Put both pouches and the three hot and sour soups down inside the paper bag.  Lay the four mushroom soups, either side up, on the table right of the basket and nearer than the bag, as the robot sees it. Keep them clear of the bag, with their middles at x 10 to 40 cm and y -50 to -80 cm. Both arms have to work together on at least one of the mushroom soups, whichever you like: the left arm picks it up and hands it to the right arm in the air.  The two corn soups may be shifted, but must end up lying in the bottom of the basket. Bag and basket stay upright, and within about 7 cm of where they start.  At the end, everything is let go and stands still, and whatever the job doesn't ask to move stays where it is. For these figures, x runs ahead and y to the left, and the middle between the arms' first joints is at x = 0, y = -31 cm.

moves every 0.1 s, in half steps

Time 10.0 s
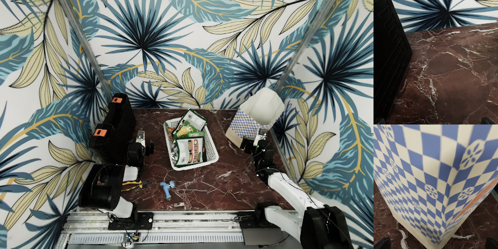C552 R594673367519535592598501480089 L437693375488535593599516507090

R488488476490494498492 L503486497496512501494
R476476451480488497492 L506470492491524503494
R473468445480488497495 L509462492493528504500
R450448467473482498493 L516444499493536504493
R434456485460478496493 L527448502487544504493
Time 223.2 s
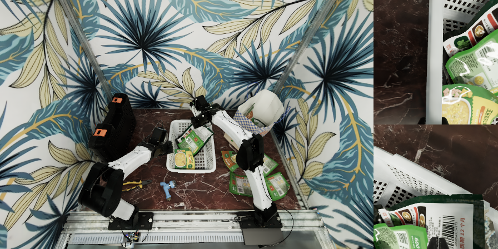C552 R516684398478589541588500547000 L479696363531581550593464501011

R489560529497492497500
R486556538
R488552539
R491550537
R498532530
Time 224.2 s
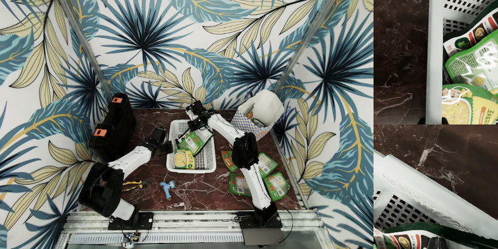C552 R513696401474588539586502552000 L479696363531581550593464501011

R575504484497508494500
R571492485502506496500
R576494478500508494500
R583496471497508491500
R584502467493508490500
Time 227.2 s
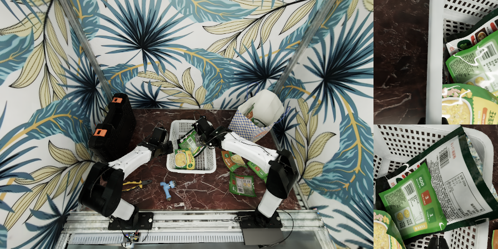C552 R525677368494582558599498513000 L480696363531581550593464500011

R514478492514518506500
R514478498513514505500
R516478502511512503500
R517478503510510505500
R516480502510508505500
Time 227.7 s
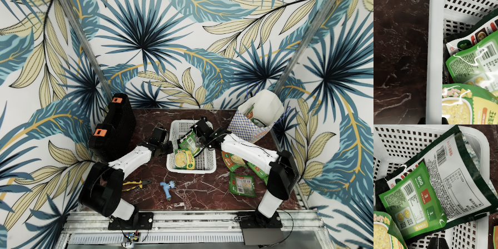C552 R525677367496580559600498509000 L480696363531581550593464500011

R514480503508508503500
R511480503508506503500
R507486504507506502500
R504496502
hold
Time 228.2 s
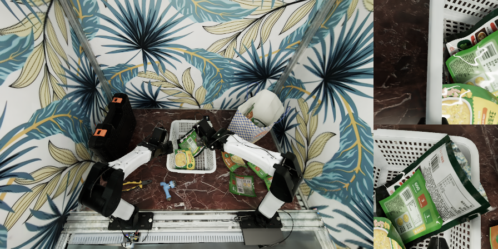C552 R527674367497577563600500505000 L480696363531581550593464500011

R500504497
hold
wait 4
R495528486494504500500
R491554473492510500500
R487578460490516498500
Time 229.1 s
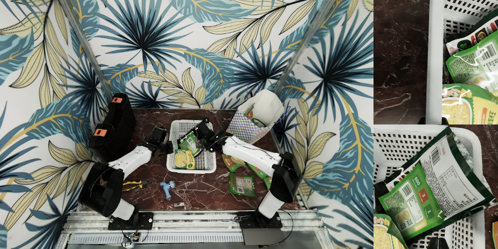C552 R526677364498578562600500504000 L480696363531581550593464501011

R486590459489520500500
R487598463489522500500
R490600466490524498500
R495604480493522498500
R497604491493518498500
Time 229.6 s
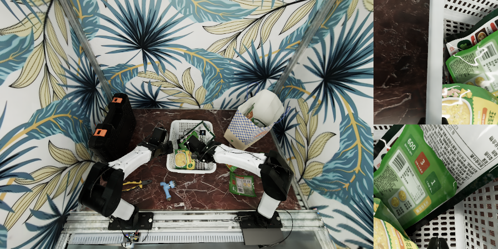C552 R523693356504582557600499493000 L480696363531581550593464501011

R501578501496514498500
R501572513499510499500
R502572520
R505576531
R509578538
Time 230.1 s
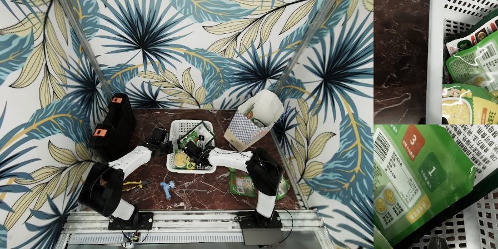C552 R522706358506582556599500489000 L480696363531581550593464501011

R508554553
R507534560
R501520562
R497512566
R497514566
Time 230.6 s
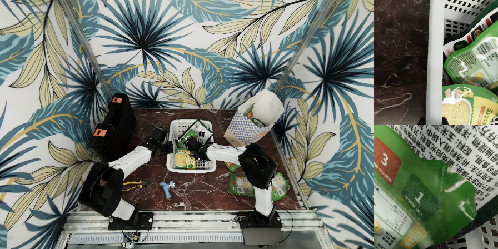C552 R523709368507582557599500487000 L479696363530581551593463502011

R500520566494496497500
R501522565494496497500
R504524565494496497500 L503500497
R507524565493498496500 L506500497500506500491
R509526568493498496500 L507500496500508500491
